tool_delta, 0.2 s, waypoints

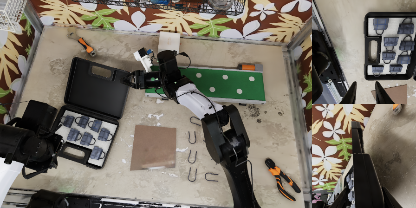R -101 776 401, -96 28 8, 29 86 43, 51. L -295 698 116, -9 99 5, 30 -3 95, 30. Camera 875, 1 93 37, 100 -1 0

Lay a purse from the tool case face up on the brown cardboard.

R498499456498501499501 L500500500500500500501
